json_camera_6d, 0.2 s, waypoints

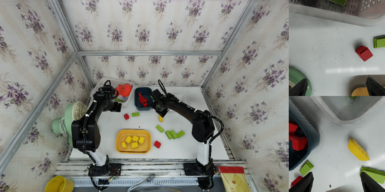R 101 116 917, -8 37 93, 75 63 -19, 74. L -236 105 886, 0 43 91, 100 4 -2, 89. Camera 889, 1 -64 -77
{"right": {"position": [0.101, 0.116, 0.917], "rotation": [0.651, -0.683, 0.331, 0.755, 0.629, -0.186], "gripper": 0.074}, "left": {"position": [-0.236, 0.105, 0.886], "rotation": [0.041, -0.904, 0.425, 0.999, 0.038, -0.015], "gripper": 0.089}}

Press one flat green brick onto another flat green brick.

{"right": {"position": [0.137, 0.168, 0.888], "rotation": [0.758, -0.547, 0.356, 0.650, 0.682, -0.336], "gripper": 0.074}, "left": {"position": [-0.236, 0.105, 0.885], "rotation": [0.041, -0.905, 0.424, 0.999, 0.039, -0.015], "gripper": 0.089}}
